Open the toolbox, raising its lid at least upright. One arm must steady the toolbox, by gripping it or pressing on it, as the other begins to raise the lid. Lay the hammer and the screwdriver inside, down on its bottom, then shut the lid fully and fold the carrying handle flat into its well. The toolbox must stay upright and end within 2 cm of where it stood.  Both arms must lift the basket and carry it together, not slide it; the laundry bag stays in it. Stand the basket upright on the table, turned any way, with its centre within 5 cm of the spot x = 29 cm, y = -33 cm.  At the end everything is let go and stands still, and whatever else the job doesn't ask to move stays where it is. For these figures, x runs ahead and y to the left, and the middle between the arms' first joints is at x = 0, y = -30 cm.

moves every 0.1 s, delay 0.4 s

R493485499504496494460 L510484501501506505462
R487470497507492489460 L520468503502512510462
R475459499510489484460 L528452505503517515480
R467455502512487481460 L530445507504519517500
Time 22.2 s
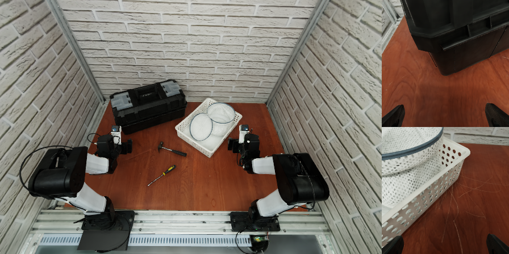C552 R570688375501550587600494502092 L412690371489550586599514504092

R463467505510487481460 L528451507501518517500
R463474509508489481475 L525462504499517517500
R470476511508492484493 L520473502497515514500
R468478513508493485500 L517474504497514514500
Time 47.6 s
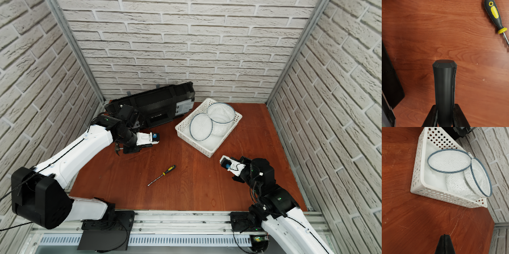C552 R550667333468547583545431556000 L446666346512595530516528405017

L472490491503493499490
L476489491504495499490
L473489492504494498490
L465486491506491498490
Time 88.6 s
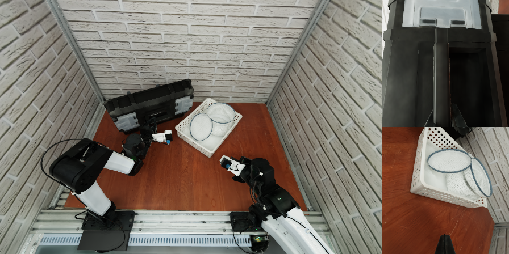C552 R550667333469547583545431556000 L461654379522494597496600507013

L485492533473501488490
L485498535475501488490
L484502537476501489490
L489504525483501492490
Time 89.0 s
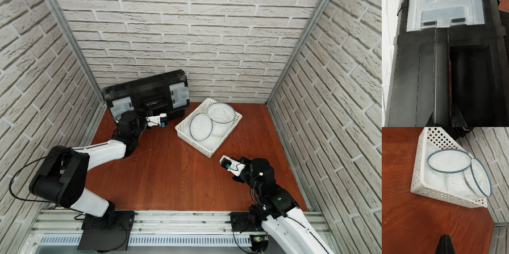C552 R550667333469547583545431556000 L455646391522513597507599485013

L490507524484500492490
L489509524484500493490
L491508521486500494490
L492511519489500495490
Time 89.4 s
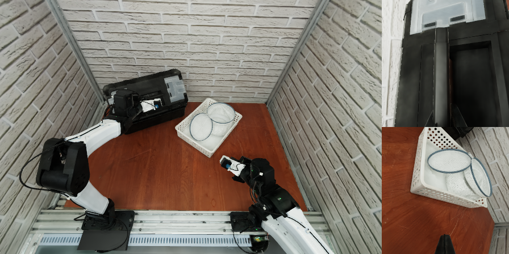C552 R550667333469547583545431556000 L449645404525533591517591462013

L493510515491500496490
L495509512493500497490
L496511511494500497490
L497509508494500498490
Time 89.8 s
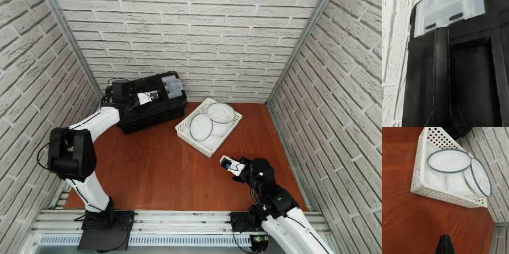C552 R550667333469547583545431556000 L445648412527543586523584450013

L498509507494500497490
L498508505495500498490
L499506504496500498490
L500506503496500498490
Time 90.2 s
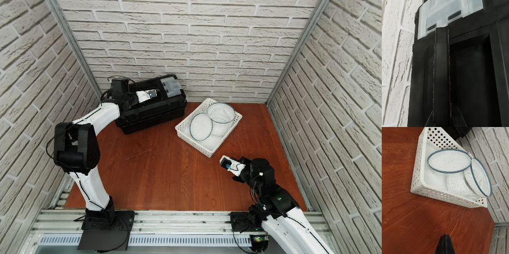C552 R550667333469547583545431556000 L443651417529547583525580446013

L500507503496500498490
L500507503496500498490
L500506502496500498490
L501504501496500498490
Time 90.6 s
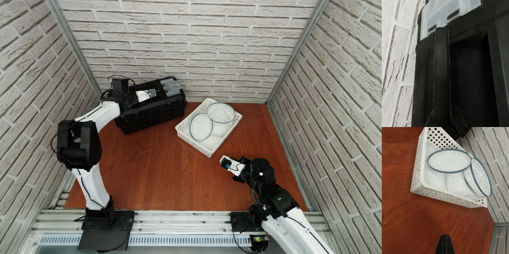C552 R550667333469547583545431556000 L442653419529549582526579444013

L501502499497500498490
L502500498497500499490
L502499498
L502499498
